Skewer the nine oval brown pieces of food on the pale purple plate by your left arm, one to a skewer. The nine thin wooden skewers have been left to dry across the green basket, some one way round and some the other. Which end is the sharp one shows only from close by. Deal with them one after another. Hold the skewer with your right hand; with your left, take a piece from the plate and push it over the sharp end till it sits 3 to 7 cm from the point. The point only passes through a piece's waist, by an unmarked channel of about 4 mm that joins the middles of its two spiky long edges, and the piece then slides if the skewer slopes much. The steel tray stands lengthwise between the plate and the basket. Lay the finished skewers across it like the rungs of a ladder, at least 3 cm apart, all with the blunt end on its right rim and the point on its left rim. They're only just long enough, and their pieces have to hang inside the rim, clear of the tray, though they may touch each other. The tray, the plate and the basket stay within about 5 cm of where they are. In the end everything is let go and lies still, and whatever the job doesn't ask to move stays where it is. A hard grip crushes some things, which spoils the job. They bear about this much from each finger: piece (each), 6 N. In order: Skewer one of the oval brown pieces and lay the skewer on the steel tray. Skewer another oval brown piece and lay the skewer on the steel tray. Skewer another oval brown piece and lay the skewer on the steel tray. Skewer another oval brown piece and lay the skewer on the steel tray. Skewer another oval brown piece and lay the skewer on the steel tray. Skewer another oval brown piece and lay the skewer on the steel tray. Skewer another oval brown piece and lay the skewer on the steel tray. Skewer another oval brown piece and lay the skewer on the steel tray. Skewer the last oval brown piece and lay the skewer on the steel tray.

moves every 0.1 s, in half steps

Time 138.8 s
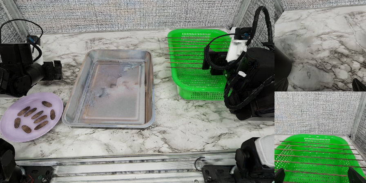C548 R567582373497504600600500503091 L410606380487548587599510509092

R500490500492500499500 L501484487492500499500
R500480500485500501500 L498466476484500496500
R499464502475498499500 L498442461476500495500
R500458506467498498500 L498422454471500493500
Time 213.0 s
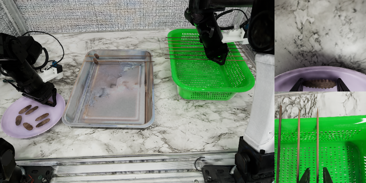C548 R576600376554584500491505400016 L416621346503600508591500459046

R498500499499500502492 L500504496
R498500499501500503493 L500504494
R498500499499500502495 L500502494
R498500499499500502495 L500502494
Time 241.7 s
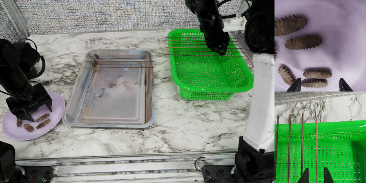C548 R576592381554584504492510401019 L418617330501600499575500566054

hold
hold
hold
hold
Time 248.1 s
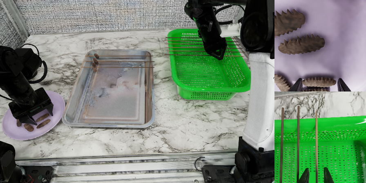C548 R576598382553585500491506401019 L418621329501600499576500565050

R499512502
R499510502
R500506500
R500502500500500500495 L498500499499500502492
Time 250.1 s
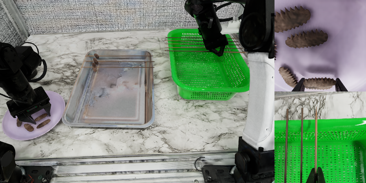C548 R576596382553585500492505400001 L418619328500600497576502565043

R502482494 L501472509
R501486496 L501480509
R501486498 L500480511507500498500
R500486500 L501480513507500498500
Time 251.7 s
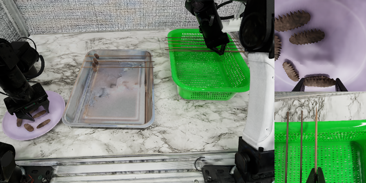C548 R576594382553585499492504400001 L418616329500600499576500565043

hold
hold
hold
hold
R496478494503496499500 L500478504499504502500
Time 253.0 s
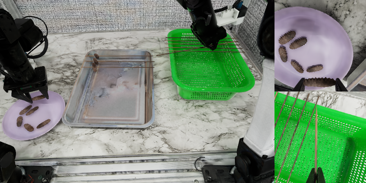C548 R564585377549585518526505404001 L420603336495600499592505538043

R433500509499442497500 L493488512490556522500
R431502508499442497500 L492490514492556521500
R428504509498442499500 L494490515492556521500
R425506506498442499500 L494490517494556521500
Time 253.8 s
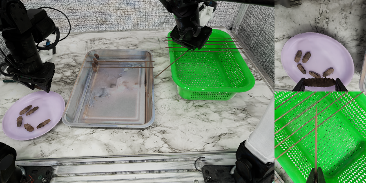C548 R544583374533585541576501435001 L421598343480598504597520483043

R416508507503440503500 L496490526502554524500
R412508505502440505500 L499490532506554524500
R412506505502440505500 L501490537508554524500
R410504507503440508500 L502488539512554524500
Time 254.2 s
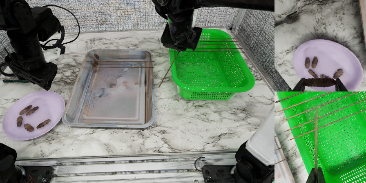C548 R534584373520586547591501459001 L421597346474596512587529460043

R409506504503440508500 L502488539515554523500
R407508503505438510500 L502486539519552522500
R403508502505438510500 L503488537520552520500
R401508501506438513500 L504490536522550521500
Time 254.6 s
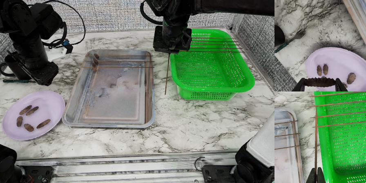C548 R525585372507586550598502482001 L421595350471593524574537443043

R399504500505438515500 L507492539522550521500
R397506500504438517500 L508494541526550521500
R397504500504438517500 L510492542529550520500
R396506497503438516500 L513492545532548518500
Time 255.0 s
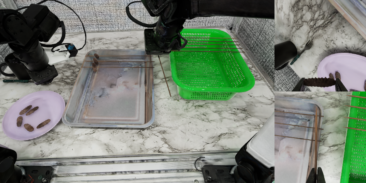C548 R513585371487586549599508513001 L422594354472587541552549431043

R395512495502436518500 L516488549535548515500
R391516495500436517500 L519488552537548514500
R388520496497436518500 L520486550538546512500
R386524495495436518500 L523484553541546509500
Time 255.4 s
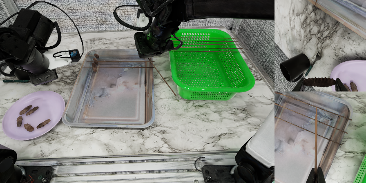C548 R502587368471587540591513538001 L423594358478579558532562428043

R384516497497436520500 L524484554542546507500
R384508495496436522500 L526484555544546504500
R383506492496436522500 L529480554544546502500
R385510488494436521500 L533476555548546499500
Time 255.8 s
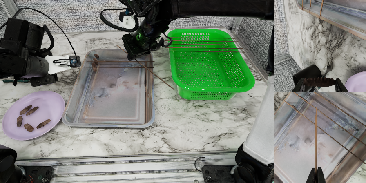C548 R490588368456585528577520561001 L424595363489569572515573433043

R389514484491436518500 L535472554548548497500
R393520479489436517500 L540468553549548495500
R400522475488438515500 L541464550549548495500
R424520475489452513500 L538464540541538494500
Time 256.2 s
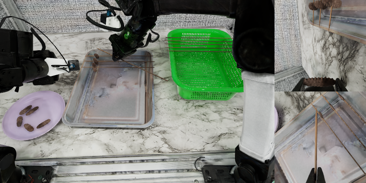C548 R478589368446583514559526576001 L426595368503558582505582442043

R433520473488456510500 L537470533536534494500
R440518473488460508500 L535474526532532495500
R439518479490464509500 L530480522528528494500
R445524477488468508500 L526484516526524495500
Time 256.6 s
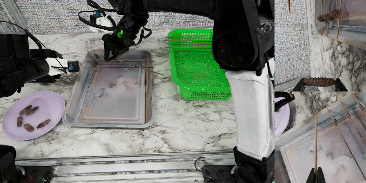C548 R471589367443582502545529584001 L429594372515548587499588452043

R459526478489476507500 L523484513521518495500
R462524481489478507500 L525486507517514496500
R464520482491480507500 L526486504515512495500
R459520484491480507500 L528492500513510494500
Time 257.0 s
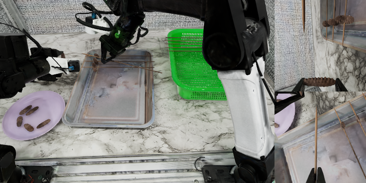C548 R469589366443582496538531587001 L431592374520542588497590457043

R460522483491480507500 L529496498510510495500
R457524484491480507500 L531498497510510495500
R463524484489482507500 L527498497510510495500
R469524486492486505500 L520498497508508497500
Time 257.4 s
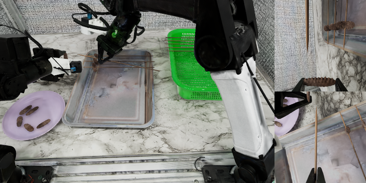C548 R466590365443582491532532589001 L433592374523540589496592460043

R473522486492490505500 L516498497506506496500
R475522486492492505500 L516498497506506496500
R475520488493492506500 L516496497506504496500
R475520488493492506500 L514496497506504496500
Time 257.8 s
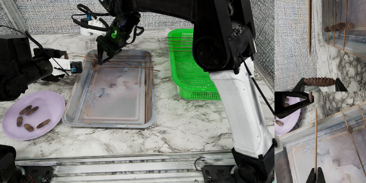C548 R465590364443581489531534589001 L434592374524539589496592461043

R476518491493494506500 L511498498506504496500
R482510495498496506500 L504498500
R489500502
R496494505 L502496501
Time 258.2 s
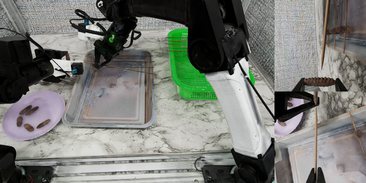C548 R463593363442580485528537589001 L435592374526537589496593463043

R499496504
hold
hold
R504500500
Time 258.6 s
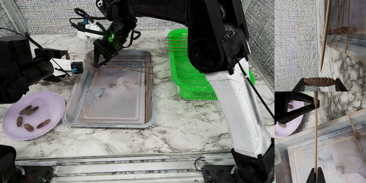C548 R462593363441579486527536589001 L435591374526536590497593463043

R504500500
R504500500
R504500500
R504500500
R504500500
R504500500
R504498500
R503496499
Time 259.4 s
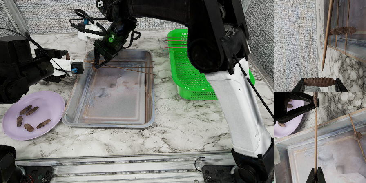C548 R463593363441580486527536589001 L435591374526536590497593463043

R503496499
R502496501
R502496501
R502496501
R502496501 L504504500501502509500
R500496500 L510508497504506519500
R501496498 L507506498504506519500
R500496500 L498506499504502517500
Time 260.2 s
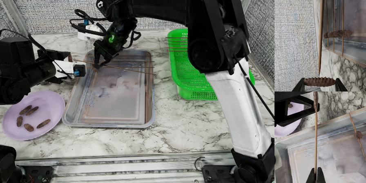C548 R463593363441580486528536589001 L437592373528537589492593464043

R502496501 L493502502505500510500
L495500502503498508500
L494496504504498506500
L495494507504498506500
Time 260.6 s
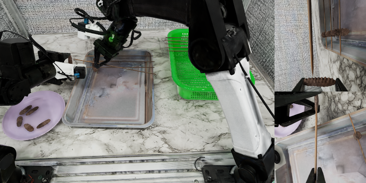C548 R463592363441580486527536589001 L437593373527538589489592463043

L496494505
L498492506
L499490504
L500492504
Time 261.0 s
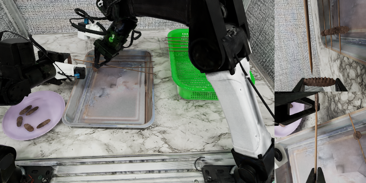C548 R463592363441580486528536589001 L436593373525538589488592464043

L500492504
L501492503
L501494503
L501496503
L504490501
L506486502
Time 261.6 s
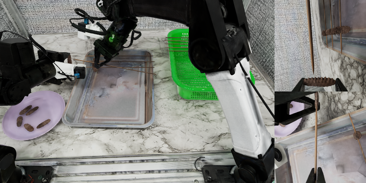C548 R463593363441580486528536589001 L436593373525538589488593464043

L504486501
L502490501
L500494500
L499496497
L501496498
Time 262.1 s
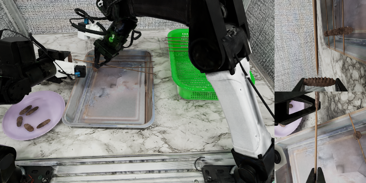C548 R463593363441580486528536589001 L437592374526537589488593465043

L501496498
L500496500
hold
hold
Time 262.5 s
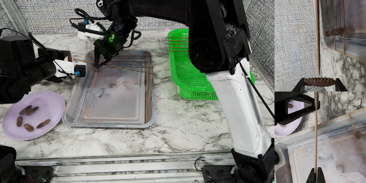C548 R463593363441580486528536589001 L437591374526537589488593465043

hold
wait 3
L503498497
L508498497
L510500495
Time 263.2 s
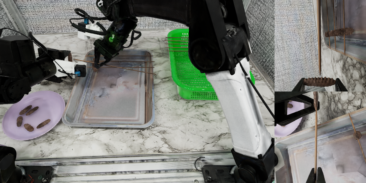C548 R463593363441580486528536589001 L438591373526537589488593465043

L510502495
L510504495
L513504494
L515502493
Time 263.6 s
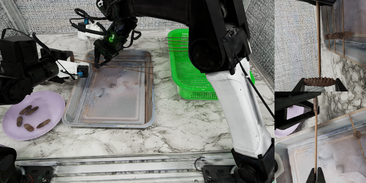C548 R463593363441580486528536589001 L440591373526537589487593465043

L517502494
L512502496
L511502498
L511502498
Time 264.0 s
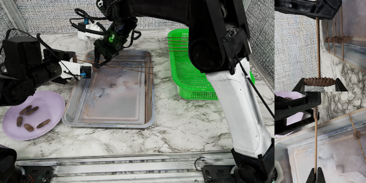C548 R463593363441580486528536589001 L442591372526537589487593465043

L511502498
L513502499
L515502501
L513502501
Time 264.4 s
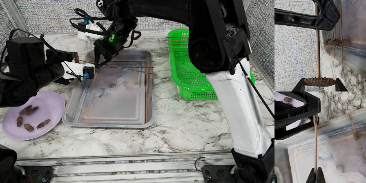C548 R463593363441580486528536589001 L444591371526537589487593465043

L515504501
L516502502
L515502501
L515502501
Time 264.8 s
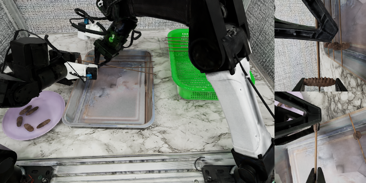C548 R463593363441580486528536589001 L446591371526537589487593465043

L515502501
L512502502
L512502502
L513502501
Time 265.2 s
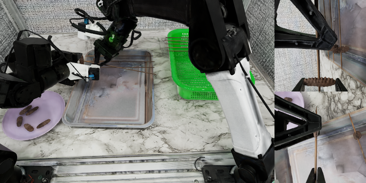C548 R463593363441580486528536589001 L448591370526538589487593465043

L513502501
L513500499
L511500498
L511500498
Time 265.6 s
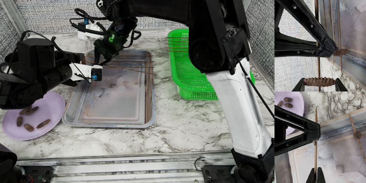C548 R463593363441580486528536589001 L450591369526537589487593465043

L506502500
L504502501
L503502503
L504502501
L504502501
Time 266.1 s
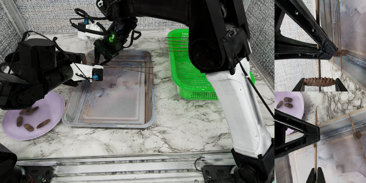C548 R463593363441580486528536589001 L451591369525537589487593465043

L504502501
hold
hold
hold
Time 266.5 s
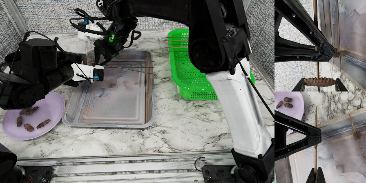C548 R463593363441580486528536589001 L451591369526538589487593465043

hold
hold
L499498502501500498525
L499498502501500498525
L499500502501500498515
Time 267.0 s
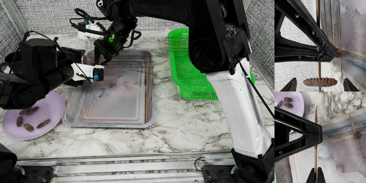C548 R463593363441580486528536589001 L451591369526537589488593465067

hold
hold
hold
L490496477497500501500
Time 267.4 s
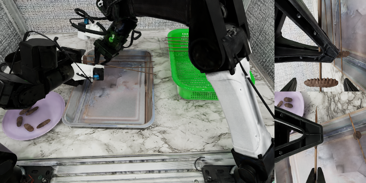C548 R463593363441580486528536589001 L451591370526536589488593466067

L483488455495498502500
L462490441483490506500
L444508434469482510500
L429538439449476515500
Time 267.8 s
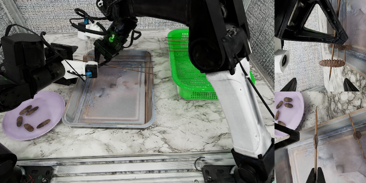C548 R463593363441580486528536589001 L448584363524538590491593464067

L424546441442472517500
R499502504503498499500 L422546441439470515500
R499504508505496498500 L416548438439466515500
R498506512510492497500 L419548437437464513500
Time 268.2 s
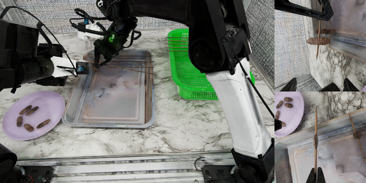C548 R463592363441580486527535590001 L439584357511558581494581442067

R497510518514488497500 L424544435441464510500
R498516523519486494500 L430542437441462508500
R498528527521484491500 L432542436442462506500
R499536530523482490500 L436540437444460502500
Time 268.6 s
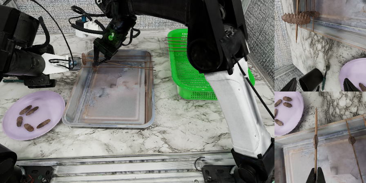C548 R462592366442581489521528594001 L431587352498575566506566425067

R501536532525482490500 L439536436446460501500
R501538532525480490500 L443532436448460497500
R500536534527480491500 L448530435448460495500
R497538535528482494500 L454528435450460492500
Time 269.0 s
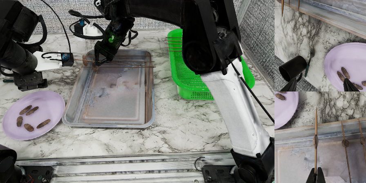C548 R462595369445583493513517598001 L424589347488587548524549416067

R498542533526482493500 L461526434451460488500
R497548531523484496500 L463524433452462486500
R498560527519486494500 L465522433453462484500
R499570519513490494500 L468520432453462482500
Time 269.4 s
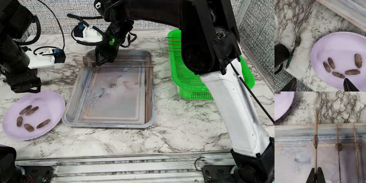C548 R462598371445584498506507600001 L418591343486595529544532416067

R500572517509494493500 L472520434454464480500
R499558515507496494500 L483516442463474484500
R499552515506498496500 L489512444468478484500
R500550511 L492510448470482484500
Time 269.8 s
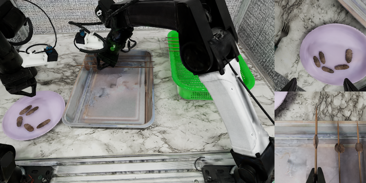C548 R462603372446584499504504600001 L414592339490598515559518421067

R501550509 L489508449471482485500
R501544509 L492508454473486488500
R499540508 L495506456475488486500
R500544506 L497504458477488487500
